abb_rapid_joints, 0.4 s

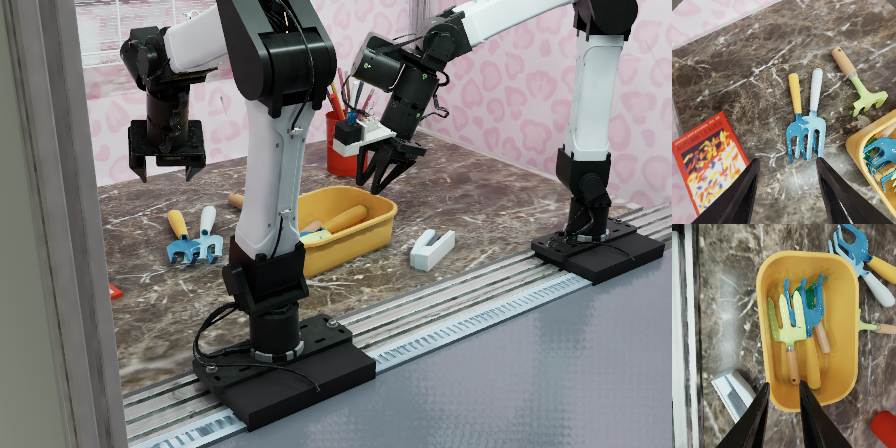R joints 58 90 66 -43 -2 -36, 186 7 130, 17 36 -92, 98 4 20, 32. L joints 1 78 56 -37 9 21, 339 283 154, 52 -16 -84, -37 -93 -6, 58. Camera -725 739 562, 74 -54 -40, -59 -81 1
T_ROB_R: MoveAbsJ [58.3,90.1,65.9,-42.6,-2.4,-36.3], vmax, fine, tool0;
T_ROB_R: g_MoveTo 32.3;
T_ROB_L: MoveAbsJ [0.9,77.6,56.3,-36.9,9.3,21.4], vmax, fine, tool0;
T_ROB_L: g_MoveTo 58.3;

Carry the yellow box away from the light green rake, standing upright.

T_ROB_R: MoveAbsJ [60.2,93.2,69.6,-47.6,-4.7,-37.7], vmax, fine, tool0;
T_ROB_R: g_MoveTo 31.0;
